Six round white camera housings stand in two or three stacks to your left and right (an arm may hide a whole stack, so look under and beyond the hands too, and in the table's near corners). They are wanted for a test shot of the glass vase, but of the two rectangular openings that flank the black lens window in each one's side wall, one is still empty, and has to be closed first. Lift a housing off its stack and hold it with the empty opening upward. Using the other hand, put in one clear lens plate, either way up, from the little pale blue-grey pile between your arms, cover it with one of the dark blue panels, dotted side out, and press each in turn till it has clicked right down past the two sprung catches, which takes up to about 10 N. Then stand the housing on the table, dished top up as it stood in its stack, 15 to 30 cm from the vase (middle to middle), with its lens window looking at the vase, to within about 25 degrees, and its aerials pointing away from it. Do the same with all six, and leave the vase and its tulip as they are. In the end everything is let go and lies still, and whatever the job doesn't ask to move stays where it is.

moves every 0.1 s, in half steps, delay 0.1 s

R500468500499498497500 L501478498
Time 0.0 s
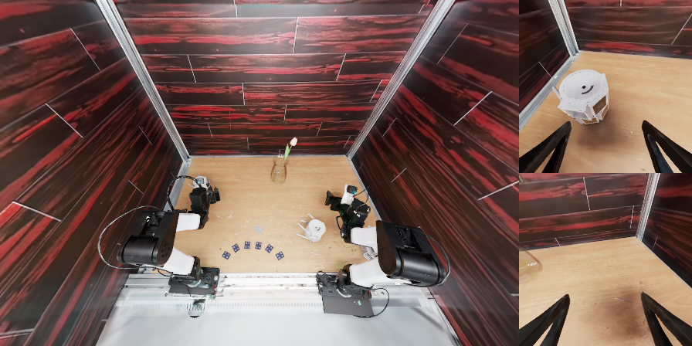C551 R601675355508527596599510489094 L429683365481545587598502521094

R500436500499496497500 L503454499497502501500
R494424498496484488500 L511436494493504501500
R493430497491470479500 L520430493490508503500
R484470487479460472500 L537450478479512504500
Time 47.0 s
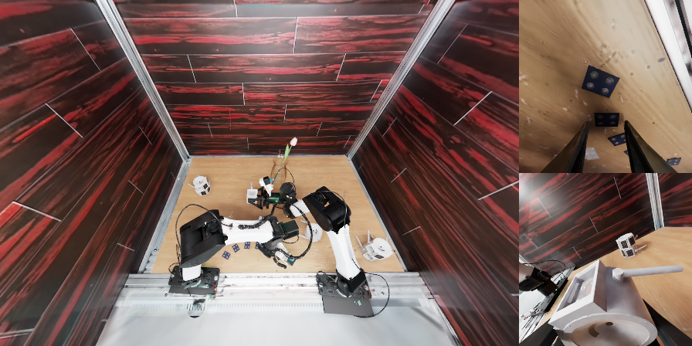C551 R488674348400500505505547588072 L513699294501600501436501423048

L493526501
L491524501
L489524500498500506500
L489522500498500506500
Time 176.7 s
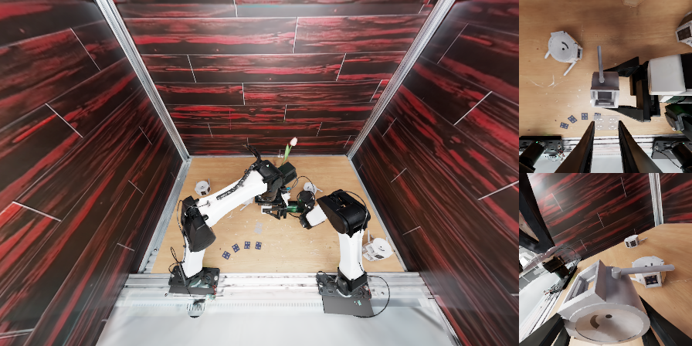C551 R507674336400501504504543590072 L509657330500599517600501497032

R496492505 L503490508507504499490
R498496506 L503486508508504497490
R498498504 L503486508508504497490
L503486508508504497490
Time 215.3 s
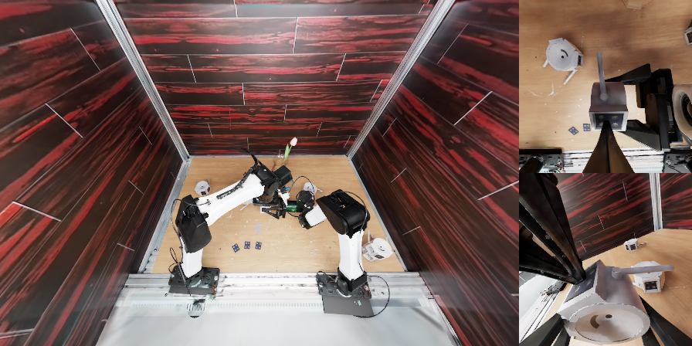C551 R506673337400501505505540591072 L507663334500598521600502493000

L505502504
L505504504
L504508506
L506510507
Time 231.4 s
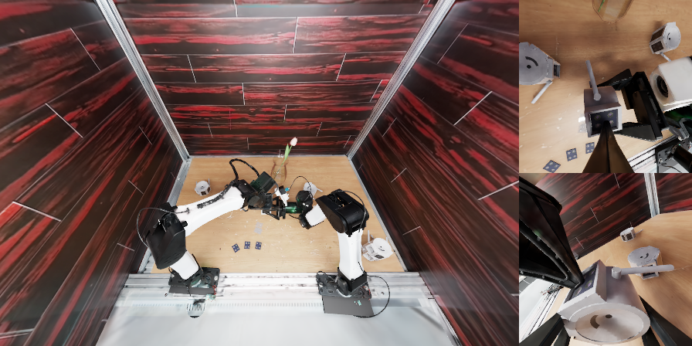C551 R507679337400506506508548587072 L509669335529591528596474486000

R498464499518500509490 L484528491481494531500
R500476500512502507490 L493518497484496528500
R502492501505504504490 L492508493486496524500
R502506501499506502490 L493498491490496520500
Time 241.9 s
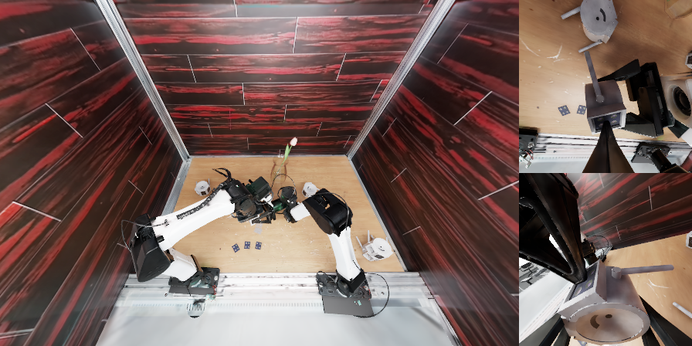C551 R491671322410500457460537584072 L494661320511597522594483531000

R493514512488512493490 L509480510510492508500
R492526514480514490490 L507498514508494507500
R492536514476514486490 L505514519506494507500
R491544516472514484490 L504522521505496504500
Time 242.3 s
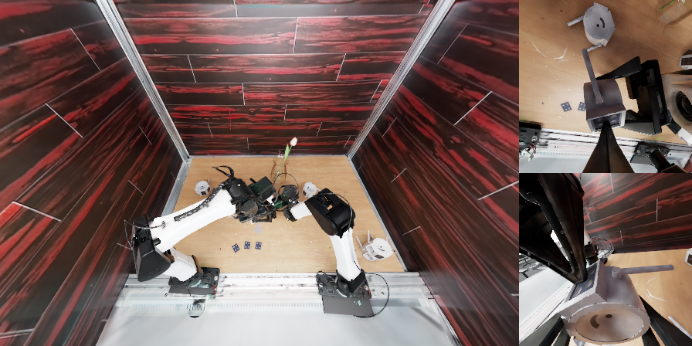C551 R491667321411499455457529586072 L494658319508597525593484532000

R492544514474514485490 L505522519503496503500
R495542513476512486490 L506520517
R497540512477512486490 L508520516
R500538511479508487490 L509518515
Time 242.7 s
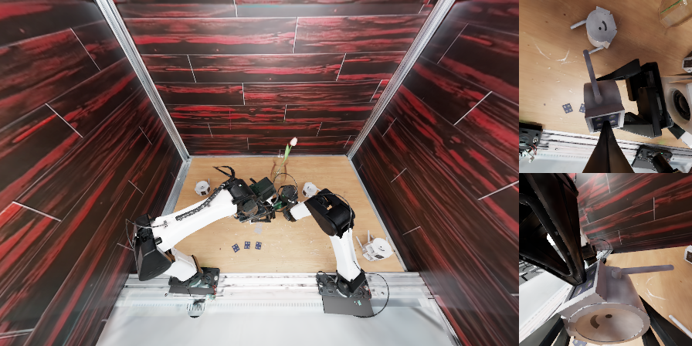C551 R490668322409499458460533585072 L493659319505597525594486532000

R503534510483506489490 L512514513
R503528508486504492490 L512510513
R504524506490504494490 L511506511
R505520504493502495490 L510502508
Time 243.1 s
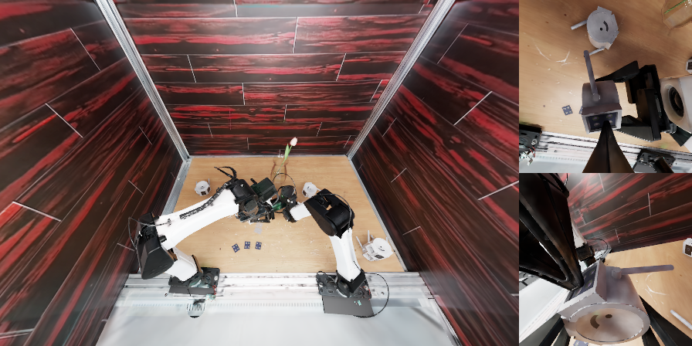C551 R489670323408500460463538585072 L494661321505596526593487533000

R506516502495500496490 L506498502
R506512502 L501496498
R506512502 L495496496
R504510500 L496496494
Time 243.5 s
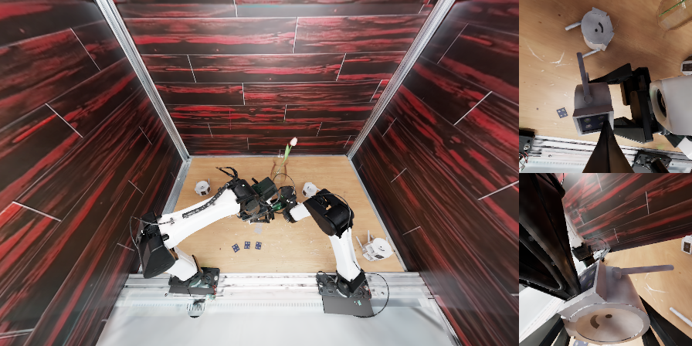C551 R489671323408500461464539585072 L496661322507596527593484533000

R503510499 L496496494
R503508499 L495496496
R503506499 L495496496
L495496496
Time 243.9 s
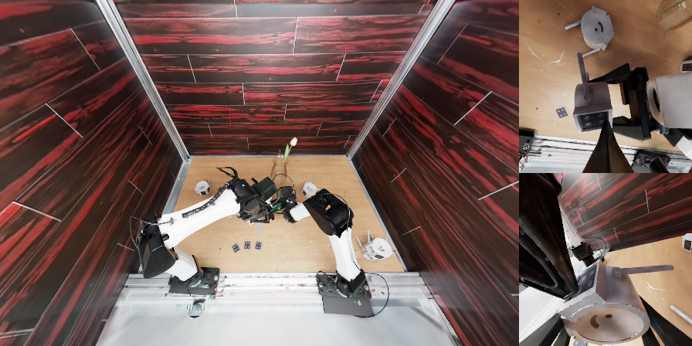C551 R490672323408500460464540584072 L496661322507596526593484533000

L497496497
L499494497
L498494499
L500494500
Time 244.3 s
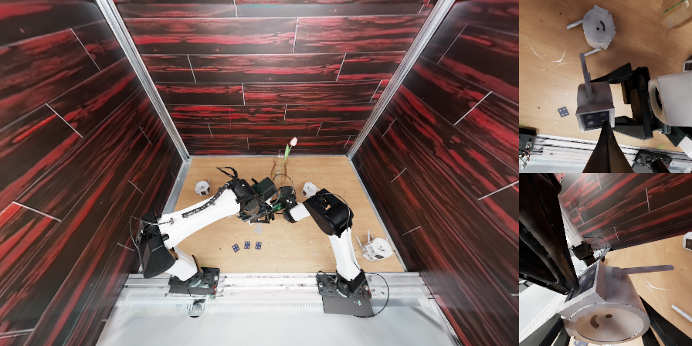C551 R490672322408500460464540584072 L495661321506596526593486533000

L502494501
L502494501
L502494501
L502494501
L497494497501498503500
L490494494500498506500
L491496496
L494498500
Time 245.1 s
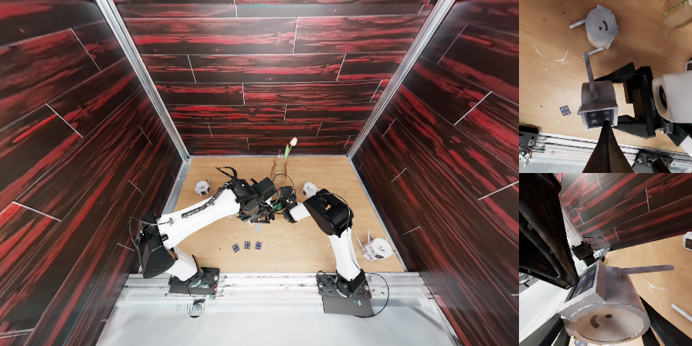C551 R490672322408500460464541584072 L494661321504597525593487534000

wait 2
L498502506
L498506506
L500510506
L500514506
L500520506
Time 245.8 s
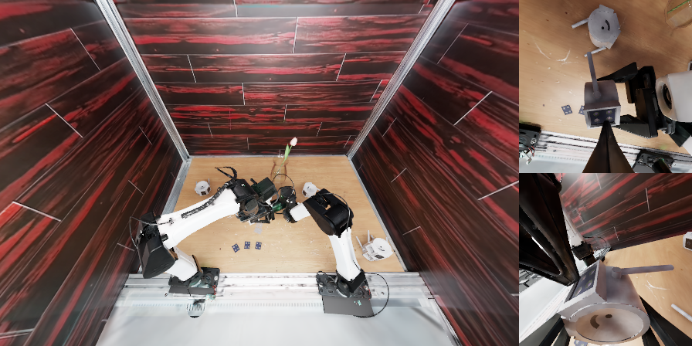C551 R490672322408500460464541584072 L494661321504597525593487534000

L497524507
L495530507
L496532509
L495540511
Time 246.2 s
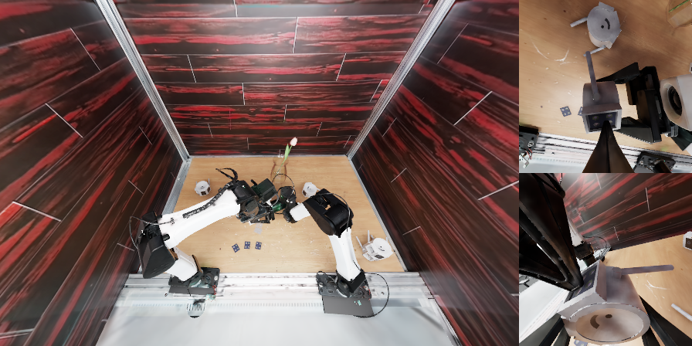C551 R490673322408501460464541584072 L494663321504597525593487534000

R499494502 L492548514
R497488501 L484560513497500503500
R496484500507500505490 L475572509489500506500
R496478498508498506490 L463580500483500510500
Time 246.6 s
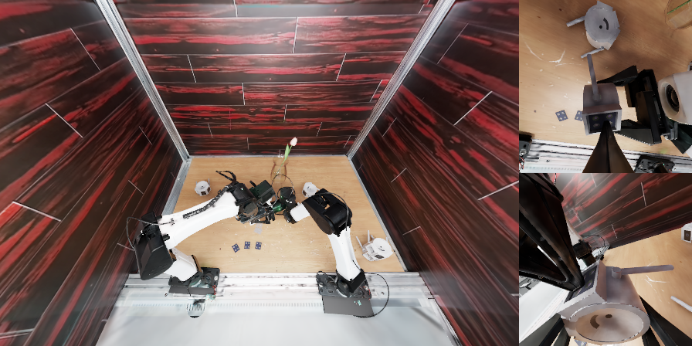C551 R490676323407502462467547582072 L494666323508596527592483535000

R498472495511496509490 L455586493480500518500
R499468493513494510490 L449588483478500523500
R499464491517492511490 L447586481479500526500
R499462491519492512490 L441590476477498530500
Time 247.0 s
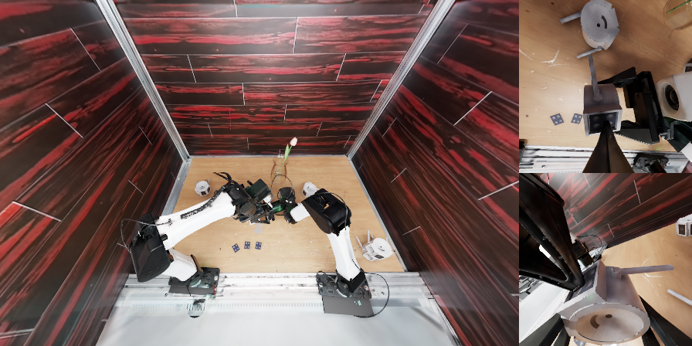C551 R490678324407502464470550581072 L493668323513596526591478535000

R499464491519492512490 L437594474476498533500
R499464493519494512490 L432596472474498537500
R499464493517494511490 L428598470471498538500
R499466493517494511490 L426600470471498540500
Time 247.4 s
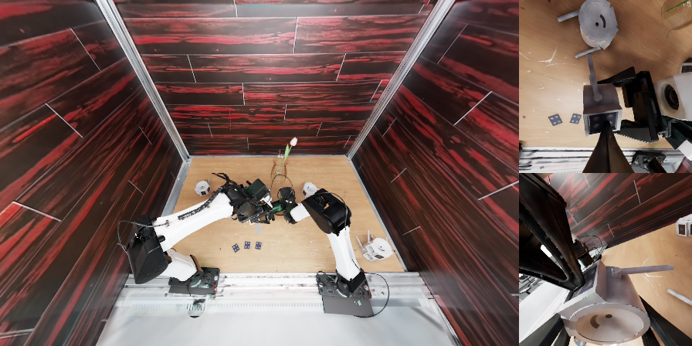C551 R490677324407502464470550581072 L493667323516595526591476534000

R499468493517494511490 L422604468470498542500
R499470493517494511490 L417604466472496542500
R499472493515494511490 L419604467471496544500
R499472493518494509490 L419604467471496544500
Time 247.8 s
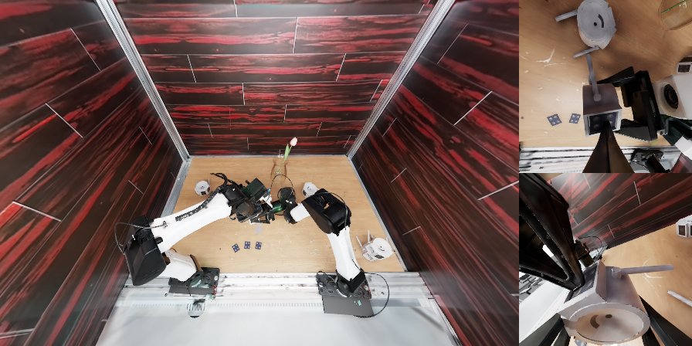C551 R490677324407502464470550581072 L493667324518595526590473534000

R499472493518494509490 L417606464470496546500
R499472493518494509490 L419606465470496546500
R499472493518494509490 L419606465470496546500
R499472493518494509490 L419604467470496546500
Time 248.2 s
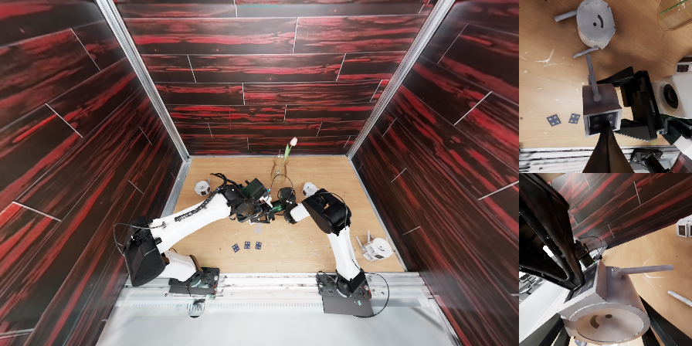C551 R490677324407502464470550581072 L493667324518595526590473534000

R499472493518494509490 L417604466470496546500
R499472493518494509490 L417604466470496546500
R499472493518494509490 L417604464470496546500
R499472493518494509490 L417604464470496546500
R499472493518494509490 L419604467470496546500
R499472493517494511490 L417604466470496546500
R499472493517494511490 L417604466481494551500
R499472493518494509490 L418606469493494555500
R499472493518494509490 L416610468490494556500
R499474493516494509490 L414612471486492555500
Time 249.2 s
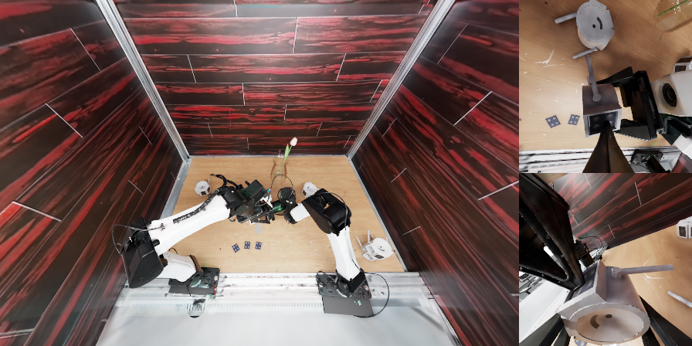C551 R490677324407502464469547582072 L494667323518593531590472533000

R498474495510496506490 L414614473481492553500
R498474495510494506490 L414616473478492554500
R497474492508494506490 L413616471476492553500
R497474492508494506490 L411616470476492553500
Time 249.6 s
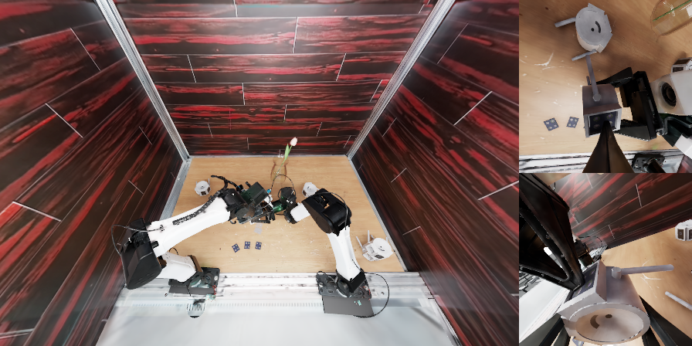C551 R491677324407502464469546583072 L494667323518593533590471532000

R495474491508494506490 L411618470476492553500
R495474491508494506490 L411618470475492555500
R496474490508494506490 L411620470475492555500
R496474490508494506490 L500500500500500500500
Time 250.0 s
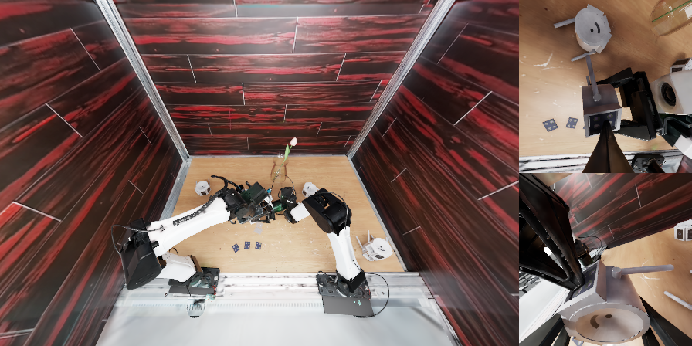C551 R491677325407502464469546583072 L494667324518593533590471532000

R496474490508494506490
R496476490508494506490 L494512498
R495490491 L489530500496498509500
R492506493493496495490 L487544501492496514500
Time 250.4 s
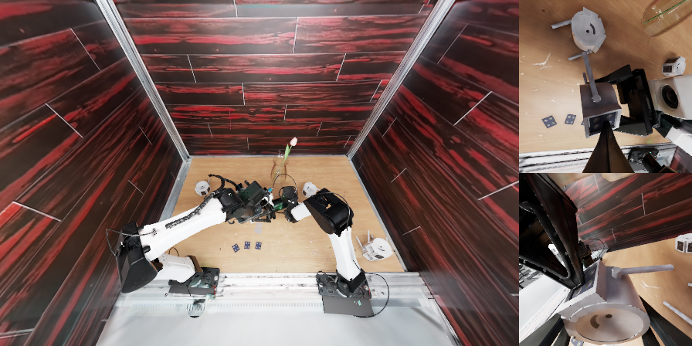C551 R491671324407499462465536586072 L495662322523591534589466530000

R492512493488498493490 L486550503493496517500
R492514494488498493490 L484548502493496517500
R492514494488500493490 L484548502493496517500
R491516496488500493490 L484548502493496517500
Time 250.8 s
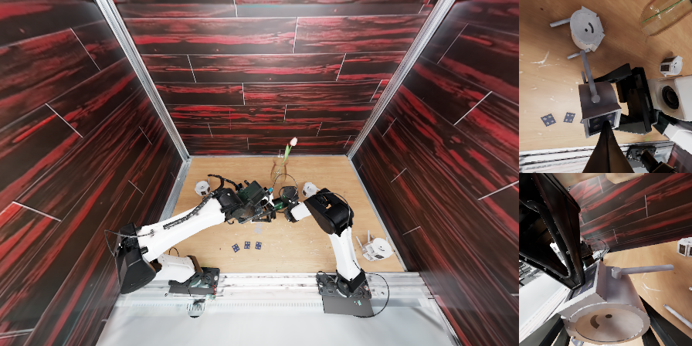C551 R491671324408499461463535586072 L495661322523591534589466531000

R490516498486502492490 L481548503492496519500
R490518498486502492490 L481546503492496519500
R490520498485502489490 L481546503494496519500
R490522498485502489490 L481546503494496519500
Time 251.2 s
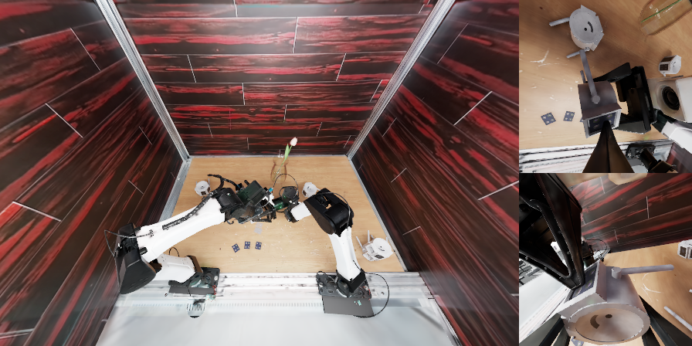C551 R492670323408499460462534586072 L496660321524591533589466531000

R489524500483502489490 L480546502494496519500
R488524502481504488490 L479546504494496519500
R488524502481504488490 L481548505494496519500
R488524502481504488490 L480548507495496517500
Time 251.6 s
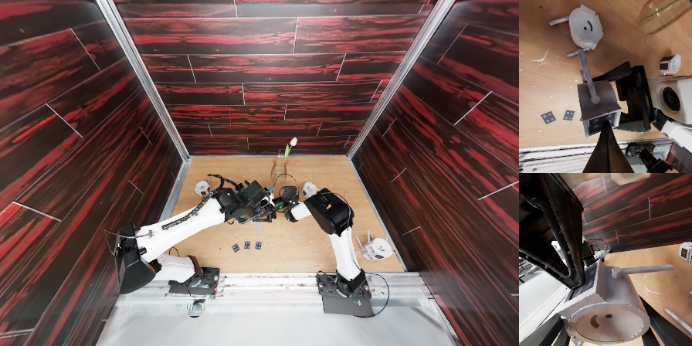C551 R492670323409499459461532586072 L496660321524591533589466530000

R488524502481504488490 L480548507495496517500
R488526502481504488490 L480548507495496517500
R488526502481504488490 L480548507495496517500
R488526502481506488490 L480548507494496519500
R488526502481506488490 L478548506494496519500
R488526502481506488490 L483528499490498524500
R488526502479506487490 L487508495483500530500
R488528502479506487490 L489498491484498534500
R490540504476506486490 L486498488484496534500
R492550510471508482490 L482506491484496528500
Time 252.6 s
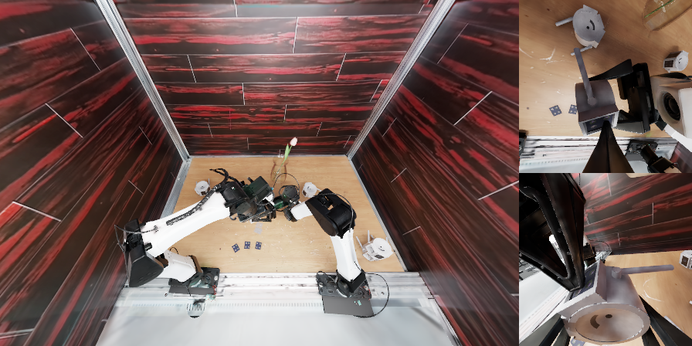C551 R490666321410498457458525587072 L497656320516595527592475531000

R499554519467510480490 L478508495482496523500
R503554525465512479490 L480512502482498517500
R502554522465512479490 L482514508484498508500
R500552522467510480490 L489522506483502504500
